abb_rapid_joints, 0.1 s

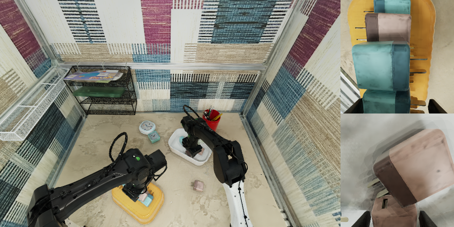R joints 21 132 111 -69 0 80, 417 -152 26, -2 -1 -100, -87 -50 2, 55. L joints -53 93 82 -82 -9 -108, 188 101 145, 7 13 -99, 82 -57 -1, 74. Camera -44 -18 840, 69 -2 -73, -2 -100 1
T_ROB_R: MoveAbsJ [20.6,132.2,110.6,-68.8,-0.1,80.3], vmax, fine, tool0;
T_ROB_R: g_MoveTo 55.0;
T_ROB_L: MoveAbsJ [-52.5,93.5,82.0,-81.5,-8.7,-108.5], vmax, fine, tool0;
T_ROB_L: g_MoveTo 74.2;

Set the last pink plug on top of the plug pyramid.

T_ROB_R: MoveAbsJ [20.7,129.8,111.0,-71.0,0.2,80.4], vmax, fine, tool0;
T_ROB_R: g_MoveTo 55.9;
T_ROB_L: MoveAbsJ [-52.6,92.4,83.4,-84.0,-8.7,-108.5], vmax, fine, tool0;
T_ROB_L: g_MoveTo 74.5;
